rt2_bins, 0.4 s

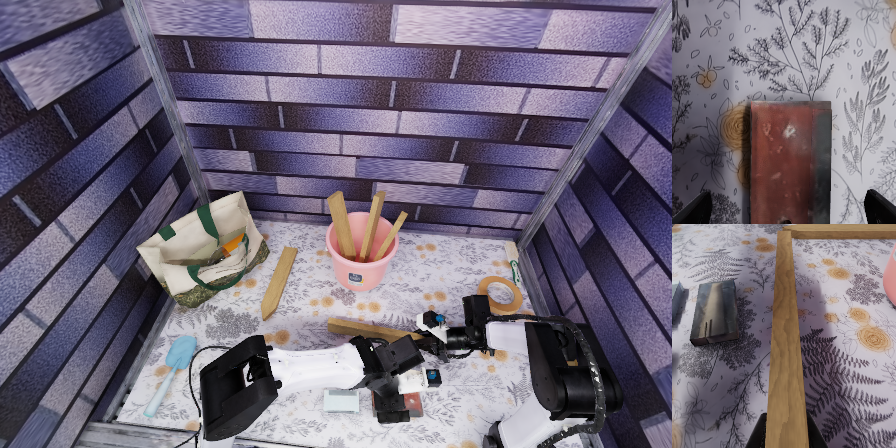R 268 -162 53, 18 88 -44, 98 -20 -1, 18. L 130 -102 55, 0 -40 -92, -100 -1 0, 93. Camera -115 51 885, 70 -1 -71, -1 -100 1

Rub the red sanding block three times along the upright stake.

0 128 128 116 128 128 128 255 128 127 114 128 128 128 0
